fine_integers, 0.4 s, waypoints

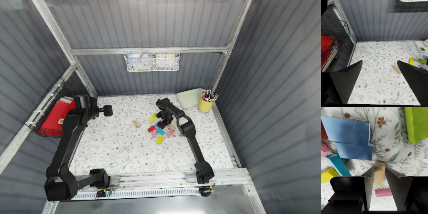R 390 -125 17, -14 -15 -98, 73 -68 0, 20. L 355 307 308, 79 1 -61, 0 -100 -2, 86. Camera -129 -53 892, 63 -1 -78, -4 -100 -2
38974,-12504,1704,27882,12162,-2902,2048,35523,30682,30752,-28015,162,-13730,8600

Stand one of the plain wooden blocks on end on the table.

38831,-12306,4410,28050,12140,-2423,1560,35523,30682,30755,-28007,162,-13746,8600
